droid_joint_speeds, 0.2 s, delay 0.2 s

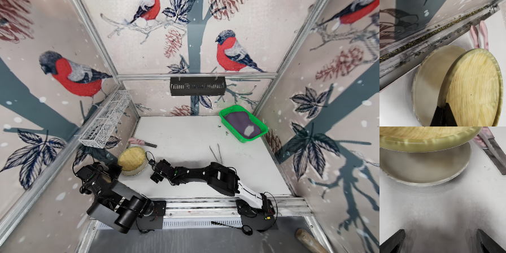R joints 73 141 99 5 10 6, 216 295 26, 40 70 -59, 87 -48 2, 94. L joints 64 72 39 -31 34 -7, 202 504 95, 65 8 -76, 69 -47 55, 6. Camera -52 63 795, 64 0 -77, -1 -100 -1

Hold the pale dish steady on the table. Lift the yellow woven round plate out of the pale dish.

[0.02, -0.13, -0.01, 0.05, 0.02, 0.07, 0.00, -0.03, 0.01, 0.02, -0.04, -0.01, 0.00, 1.00]
